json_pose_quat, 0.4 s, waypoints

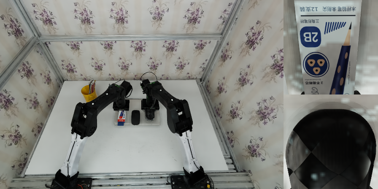R 428 -115 41, 5 3 -100, -2 -100 -3, 63. L 436 66 35, 14 -1 -99, -4 -100 0, 46. Camera -130 -41 876, 64 -2 -77, -3 -100 1
{"right": {"position": [0.428, -0.115, 0.041], "rotation": [0.013, -1.000, 0.011, -0.026], "gripper": 0.063}, "left": {"position": [0.436, 0.066, 0.035], "rotation": [0.001, 0.997, -0.019, 0.070], "gripper": 0.046}}

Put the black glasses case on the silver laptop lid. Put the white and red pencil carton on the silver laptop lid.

{"right": {"position": [0.437, -0.121, 0.037], "rotation": [0.003, -0.999, 0.020, -0.037], "gripper": 0.050}, "left": {"position": [0.437, 0.069, 0.030], "rotation": [-0.004, 0.997, -0.015, 0.076], "gripper": 0.035}}
